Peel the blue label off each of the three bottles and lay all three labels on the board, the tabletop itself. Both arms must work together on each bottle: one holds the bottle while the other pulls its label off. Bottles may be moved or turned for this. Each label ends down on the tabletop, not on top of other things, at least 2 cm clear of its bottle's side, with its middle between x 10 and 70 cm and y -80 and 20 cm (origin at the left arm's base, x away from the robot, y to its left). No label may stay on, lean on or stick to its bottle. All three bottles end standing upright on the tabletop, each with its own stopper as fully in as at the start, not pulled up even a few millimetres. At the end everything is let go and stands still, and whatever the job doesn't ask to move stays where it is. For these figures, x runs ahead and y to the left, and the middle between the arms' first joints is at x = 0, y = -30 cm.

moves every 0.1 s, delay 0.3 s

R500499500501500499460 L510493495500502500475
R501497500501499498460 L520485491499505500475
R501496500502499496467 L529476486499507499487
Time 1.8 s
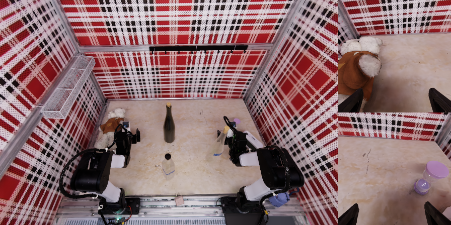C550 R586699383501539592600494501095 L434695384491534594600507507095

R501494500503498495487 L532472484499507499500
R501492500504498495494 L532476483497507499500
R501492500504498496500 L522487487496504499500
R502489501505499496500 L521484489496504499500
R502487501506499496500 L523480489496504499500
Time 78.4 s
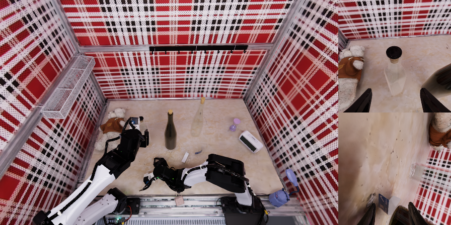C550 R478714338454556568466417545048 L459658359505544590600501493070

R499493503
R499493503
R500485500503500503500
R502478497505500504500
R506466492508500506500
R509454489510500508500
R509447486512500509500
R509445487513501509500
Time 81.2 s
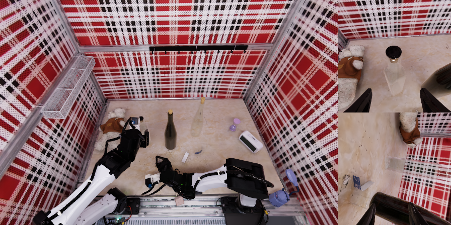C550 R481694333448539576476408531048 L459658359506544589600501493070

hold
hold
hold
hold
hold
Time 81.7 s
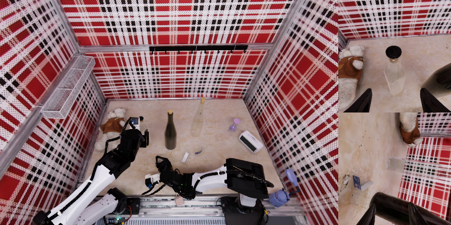C550 R481694333448539576476408531048 L459658359506544589600501493070

hold
hold
hold
hold
hold
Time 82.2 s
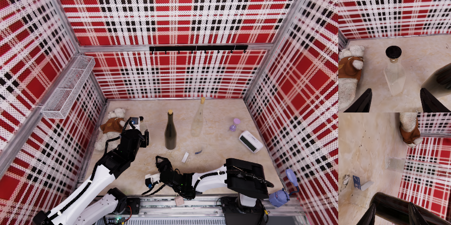C550 R481694333448539576476408531048 L459658359506544589600501493070

done
